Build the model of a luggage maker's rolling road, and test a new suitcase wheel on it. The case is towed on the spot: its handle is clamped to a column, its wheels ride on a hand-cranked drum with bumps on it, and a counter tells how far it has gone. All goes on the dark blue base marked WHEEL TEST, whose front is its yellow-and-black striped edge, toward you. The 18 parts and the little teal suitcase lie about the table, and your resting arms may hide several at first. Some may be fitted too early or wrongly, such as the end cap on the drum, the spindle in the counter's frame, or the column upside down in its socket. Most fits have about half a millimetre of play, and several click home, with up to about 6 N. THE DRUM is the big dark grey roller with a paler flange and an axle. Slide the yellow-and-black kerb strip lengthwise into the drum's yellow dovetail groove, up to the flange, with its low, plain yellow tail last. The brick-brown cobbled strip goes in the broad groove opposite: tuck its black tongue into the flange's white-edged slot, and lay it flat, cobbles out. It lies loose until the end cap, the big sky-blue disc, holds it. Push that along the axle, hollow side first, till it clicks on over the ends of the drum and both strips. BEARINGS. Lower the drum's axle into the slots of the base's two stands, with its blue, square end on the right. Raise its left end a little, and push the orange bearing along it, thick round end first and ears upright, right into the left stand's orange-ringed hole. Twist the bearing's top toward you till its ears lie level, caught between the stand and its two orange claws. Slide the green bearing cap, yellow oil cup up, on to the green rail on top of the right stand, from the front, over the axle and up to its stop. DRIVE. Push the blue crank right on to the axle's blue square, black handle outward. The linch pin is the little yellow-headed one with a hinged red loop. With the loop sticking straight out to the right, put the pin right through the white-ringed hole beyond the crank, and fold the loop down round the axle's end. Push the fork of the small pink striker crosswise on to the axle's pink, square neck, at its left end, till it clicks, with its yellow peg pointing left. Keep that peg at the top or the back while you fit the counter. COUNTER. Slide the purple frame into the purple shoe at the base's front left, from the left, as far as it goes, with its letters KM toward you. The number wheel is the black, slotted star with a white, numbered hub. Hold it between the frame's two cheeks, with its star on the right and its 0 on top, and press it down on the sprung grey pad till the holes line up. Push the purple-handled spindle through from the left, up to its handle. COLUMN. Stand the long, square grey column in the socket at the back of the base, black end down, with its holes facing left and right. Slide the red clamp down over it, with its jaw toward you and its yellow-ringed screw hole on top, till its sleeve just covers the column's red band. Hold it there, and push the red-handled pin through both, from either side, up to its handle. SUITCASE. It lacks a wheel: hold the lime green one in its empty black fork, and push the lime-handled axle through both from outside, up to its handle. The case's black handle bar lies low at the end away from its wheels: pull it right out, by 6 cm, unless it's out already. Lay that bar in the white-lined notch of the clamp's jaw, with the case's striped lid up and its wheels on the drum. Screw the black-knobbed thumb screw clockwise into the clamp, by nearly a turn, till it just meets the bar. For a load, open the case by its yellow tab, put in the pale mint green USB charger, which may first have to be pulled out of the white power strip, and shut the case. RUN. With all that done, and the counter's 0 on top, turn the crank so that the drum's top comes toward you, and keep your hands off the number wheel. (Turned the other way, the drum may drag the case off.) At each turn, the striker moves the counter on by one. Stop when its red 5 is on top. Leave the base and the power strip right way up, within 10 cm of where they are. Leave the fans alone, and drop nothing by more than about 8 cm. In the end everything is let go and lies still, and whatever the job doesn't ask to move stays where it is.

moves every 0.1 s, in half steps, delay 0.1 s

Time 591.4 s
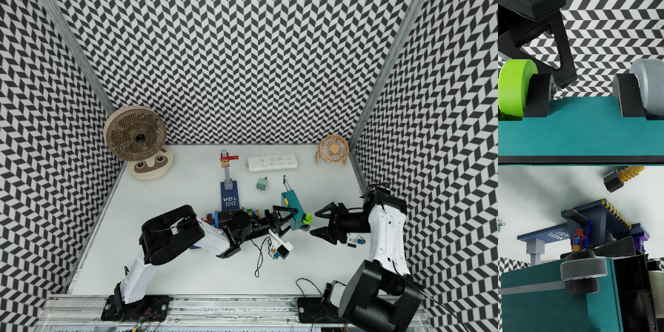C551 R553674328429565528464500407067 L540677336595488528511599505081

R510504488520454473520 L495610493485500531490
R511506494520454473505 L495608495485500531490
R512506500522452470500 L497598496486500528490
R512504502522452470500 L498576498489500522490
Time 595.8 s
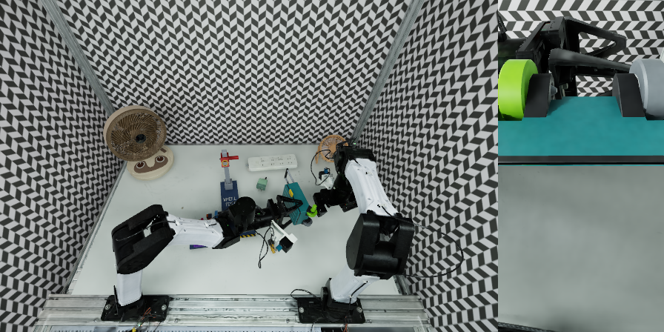C551 R571682342497599489597505522092 L540667337596505528496600496081

R499494506 L499470496
R499496504 L499468496
L499470496
L501478496
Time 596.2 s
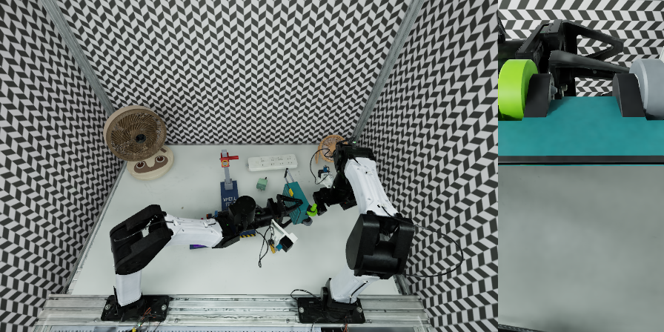C551 R571681343498600491597504524092 L540665337596505529496600496081

L501494496
L502506498
L500510500
L500508500
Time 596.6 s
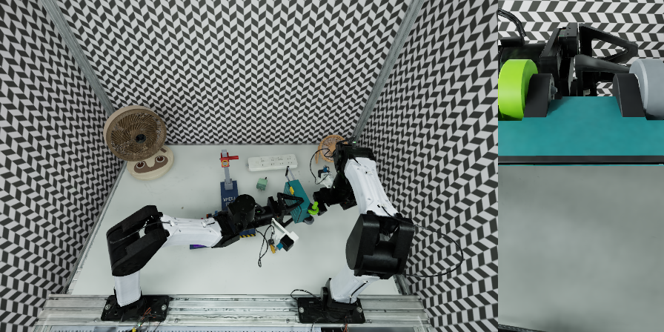C551 R571681343498600491597504524092 L540662336596503528498600496081

L500506500
L500504502
L500504500
L500504500
L500504500
L500504500
L500504500
L500504500
L500504500
L500504500
L500504500
L500504500
hold
R503498508499486496500 L504494501485498508490
R506496515501472494500 L510482502470498517490
R509494521500464490500 L512478498459496521490
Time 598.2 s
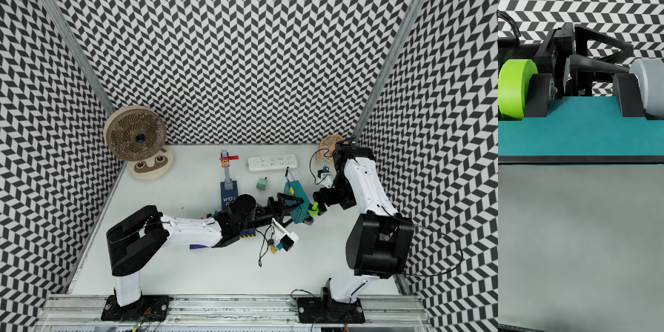C551 R571681343499600490596503526092 L541663336596507528495600492081

R511494521502462488500 L509470493455494521490
R510494513501472492500 L500480486451492522490
R509496507501484494500 L495500483447492524490
R507496505501492496500 L487516482446490529490
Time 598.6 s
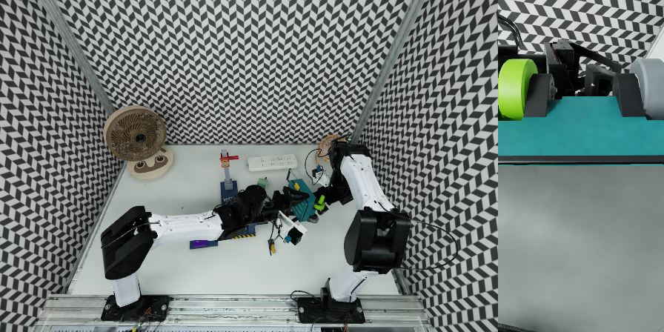C551 R571681346504599490591500541092 L544659336594520528488596473081

R507496503 L483522480446488529490
R505496503 L478516477448486528490
R503496504 L474508474448484528490
R503496504 L469504470450482528490
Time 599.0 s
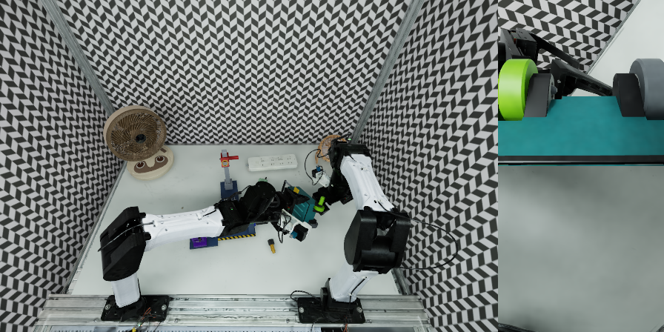C551 R572681346506599491590499543092 L543663334588539526478583450081

R503498504 L465502469452480528490
L458506466452480528490
L452508465452478530490
L445508462454476531490
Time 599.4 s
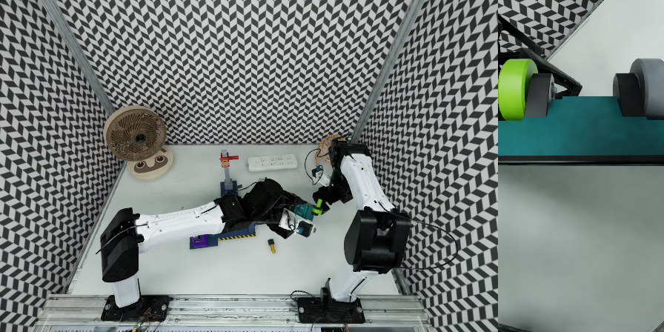C551 R572680346506599491590498543092 L540664330580555523474567430081

L443506460456474531490
L437506459457474533490
L433508458457472535490
L426508457459470535490
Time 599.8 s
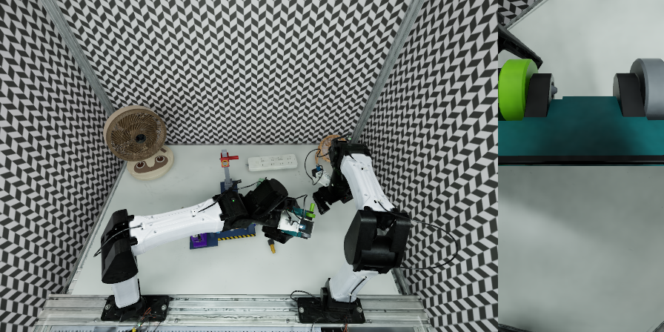C551 R572680346506599491590498544092 L535665325569569520476548416081

L422512455459470539490
L416520452462470540490
L412518453464468542490
L408524454464466544490
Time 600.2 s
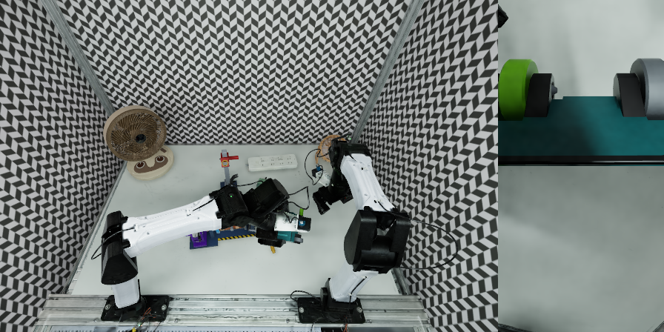C551 R572680346506599491590498544092 L527665320556581516483530406081

L404526452467466546490
L402530455469466547490
L400538455469466549490
L404556458473466549490
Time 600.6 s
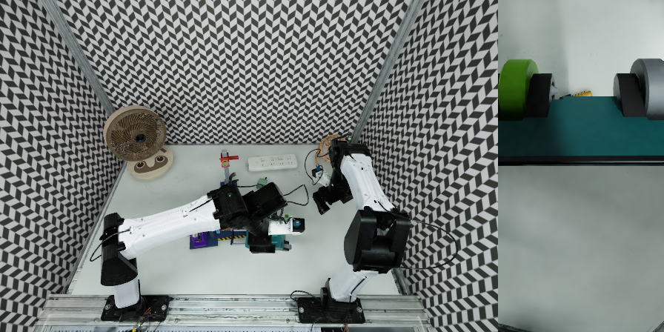C551 R572680346506599491590498544092 L518667315540591511494515401081

L409574462475468550490
L424570469480476544490
L437586475483484537490
L453598483487490530490
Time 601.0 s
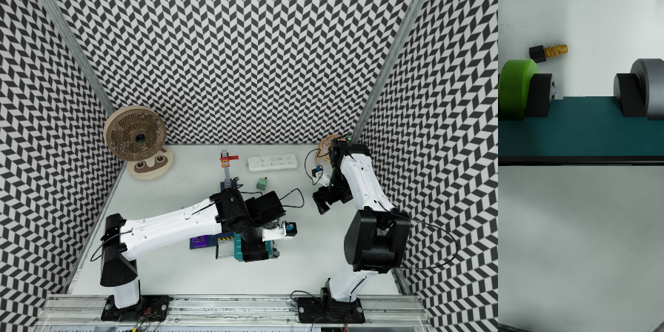C551 R572680346506599491590498544092 L509673311526596508507506400081

L461608486490492528490
L468606489491496522490
L472606492495496517490
L474592492494498515490
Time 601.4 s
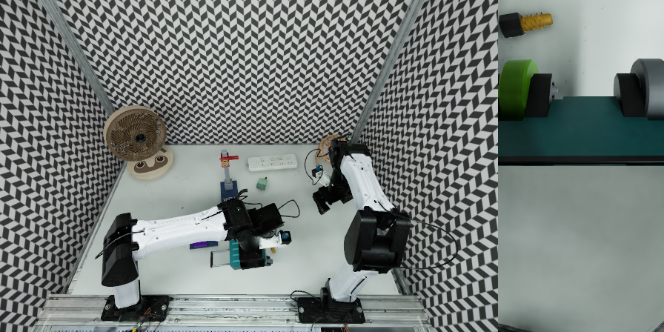C551 R572680346506599491590498544092 L506687309517598505510503401081

L472584492494498515490
L472576492496500513490
L468572491494500515490
L466566491494500515490
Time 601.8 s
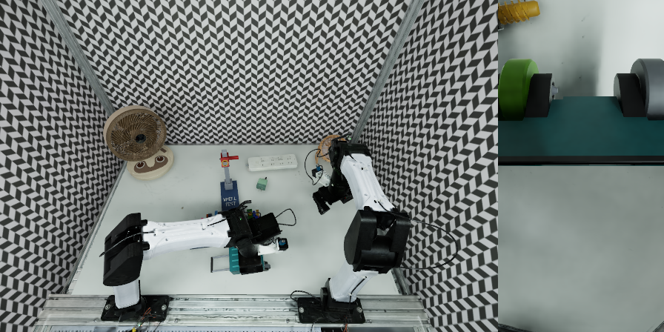C551 R572680346506599491590498544092 L505698309516599504510503401081

L470558492494500515490
L469552493494500515490
L469548493495500517490
L466542491495500517490
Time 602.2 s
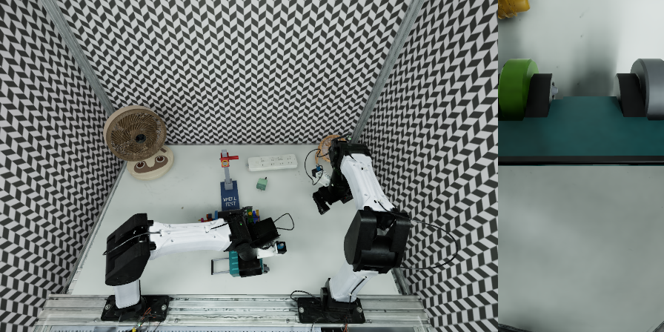C551 R572680346506599491590498544092 L504703309517598504510503401081

L464542491495500517490
L464542491495500517490
L464544491493500519490
L464542491493500519490
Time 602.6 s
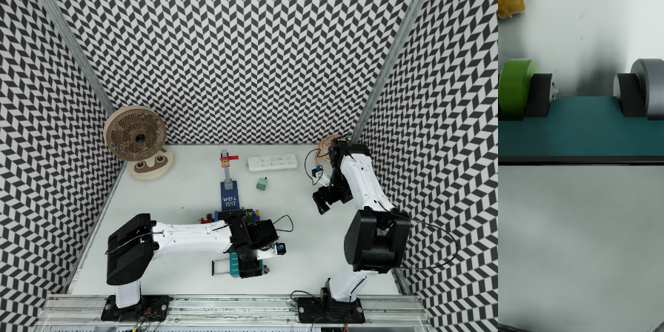C551 R572680346506599491590498544092 L505706309517598505510503401081

L464538491493500519490
L462532490493500517490
L460528490495500517490
L460526490493500519490
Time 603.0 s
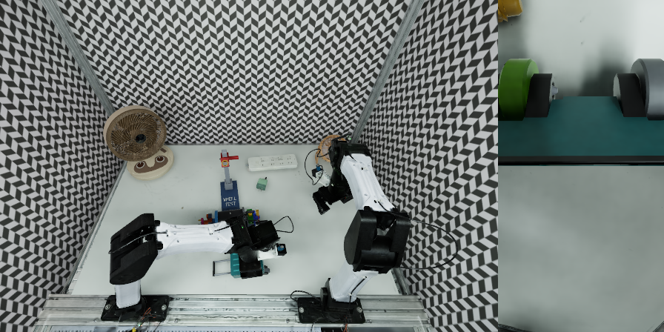C551 R572680346506599491590498544092 L505708309517598505510503401081

L460524490493500519490
L462522492495500517490
L464520489495500517490
L468516491494500515490
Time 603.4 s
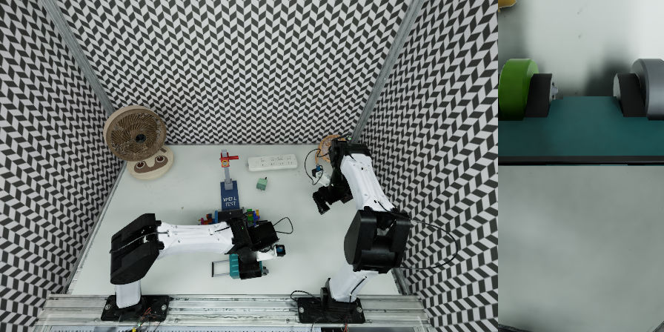C551 R572680346506599491590498544092 L504709308515599504510502401081

L476512492496500511490
L485506496497500507490
L493502497
hold
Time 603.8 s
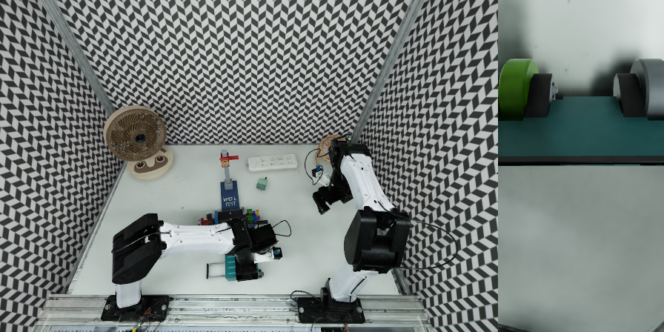C551 R572680346506599491590498544092 L500711307510600502510501400081

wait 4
L502502502
L503506504
L503508504
L505510505
L505508505
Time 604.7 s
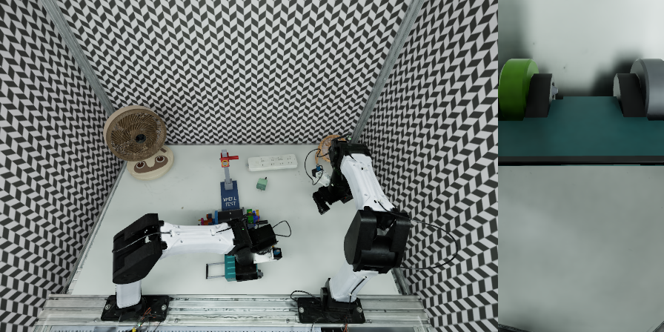C551 R572680346506599491590498544092 L500712307509600501510501400081

L505506505
L505504505
L505504505
L505504505
L505504503
L505504503
L505504505
L505504503
L500500500
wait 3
L500500500500500500514
R500500498 L500500500500500500512
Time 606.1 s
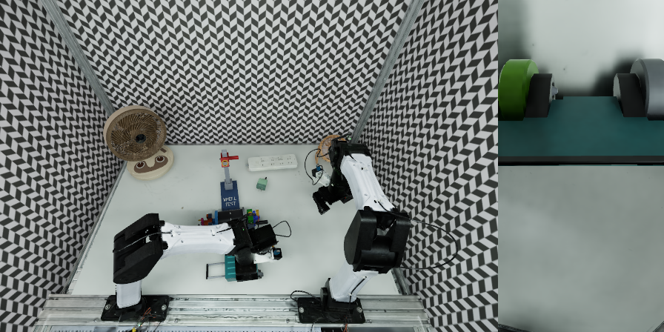C551 R572680346506599491590498544092 L500712307509600501510501400082

L496482499500500500510
L489462496
L484434500496498501500
L481406507495496495500
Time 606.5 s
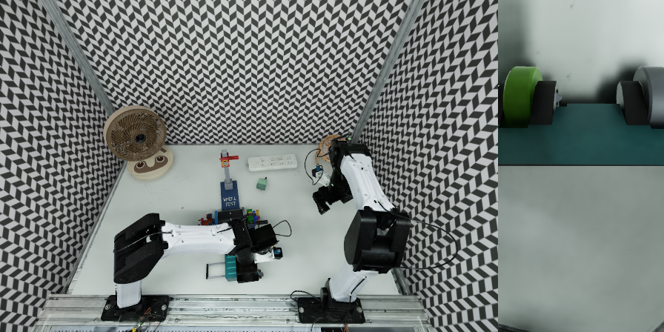C551 R572680346506599491590498544092 L501712307509600502510501401092

L485398510495496491500
R472500488500490500500 L481396521491490479500
R446500476500478500500 L476402530486486472500
R447500474500480500500 L477426522486490476500
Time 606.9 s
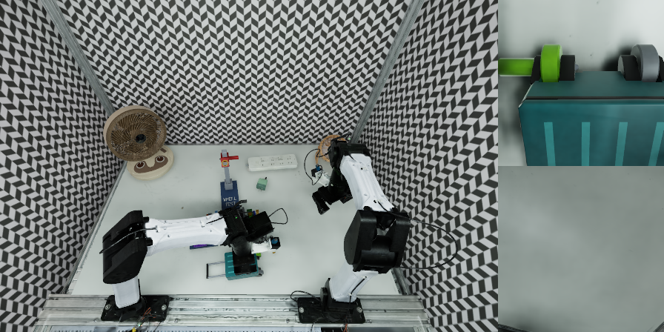C551 R571681346507599491589498546092 L499701312515599501515498401092

R442498463500476500500 L476434516486492474500
R441496459502476500500 L477440508484494474500
R436498451500472500500 L479438507485494470500
R429500448500468502500 L477426520489492465500
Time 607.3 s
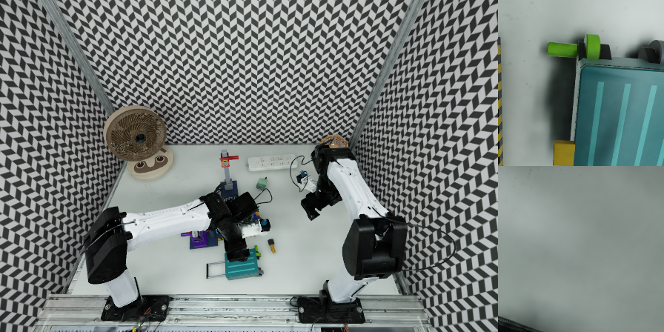C551 R560681341508599491581499559092 L494694319526597497523491403092

R431504448502466502500 L477420522492492461500
R440506451500470502500 L482424515492494463500
R440508451502468502500 L485426519496496460500
R438510451502466502500 L485426523497496456500
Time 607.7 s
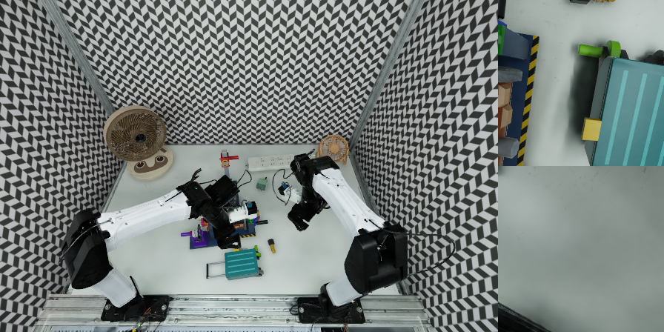C551 R549682334509599493568499574092 L489686325541591497529484406092

R447510456502472500500 L489434518498498460500
R445510456502470502500 L490432526501498457500
R443514456502468502500 L494430529505498455500
R451514461500472502500 L496438525506498461500
